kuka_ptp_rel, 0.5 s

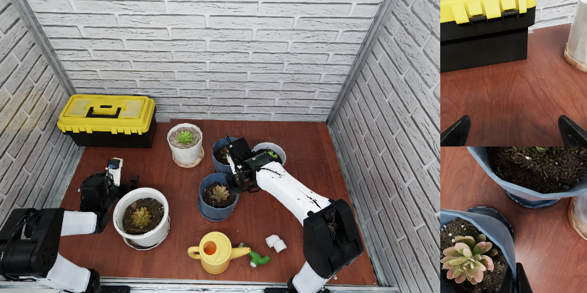R joints 29 94 73 -48 0 9, 331 -124 117, 30 16 -94, 34 -94 -5, 4. L joints 2 90 22 44 5 10, 390 294 78, 91 -8 -41, -14 -98 -11, 95. Camera -108 -61 896, 62 0 -79, 1 -100 1

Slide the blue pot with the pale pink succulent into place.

R: PTP_REL {A1 0.13, A2 0.06, A3 0.07, A4 -0.02, A5 0.17, A6 0.20}
R: GRIP(0.0)
